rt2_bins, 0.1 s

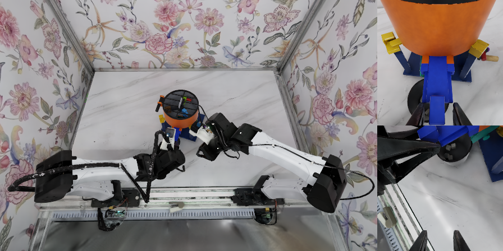R 153 -54 147, 9 53 -84, 78 -56 -28, 29. L 204 64 125, 84 -21 -50, -24 -97 -1, 32. Camera -159 4 903, 50 -1 -87, -1 -100 0

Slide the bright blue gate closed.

0 128 128 128 128 128 128 173 128 127 128 128 128 126 183
